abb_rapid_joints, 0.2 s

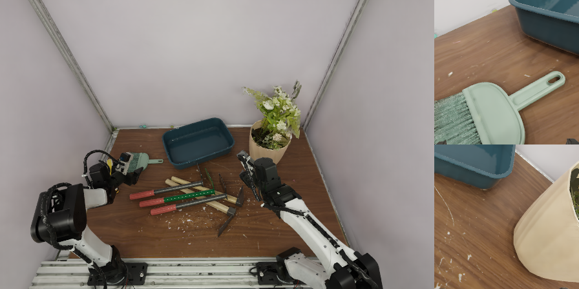R joints 23 62 45 -16 11 -24, 336 -197 200, 84 15 -53, 42 -80 44, 67. L joints 15 98 35 36 32 27, 424 330 87, 87 -31 -38, -40 -90 -19, 73. Camera -127 -70 883, 65 1 -76, 0 -100 -1
T_ROB_R: MoveAbsJ [23.2,62.3,44.7,-15.8,10.8,-24.1], vmax, fine, tool0;
T_ROB_R: g_MoveTo 67.4;
T_ROB_L: MoveAbsJ [15.1,97.9,35.0,36.2,31.7,26.9], vmax, fine, tool0;
T_ROB_L: g_MoveTo 72.9;

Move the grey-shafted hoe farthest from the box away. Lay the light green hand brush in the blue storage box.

T_ROB_R: MoveAbsJ [28.9,65.1,48.6,-22.4,12.5,-26.7], vmax, fine, tool0;
T_ROB_R: g_MoveTo 61.7;
T_ROB_L: MoveAbsJ [16.5,101.2,41.5,26.7,39.1,34.0], vmax, fine, tool0;
T_ROB_L: g_MoveTo 66.3;
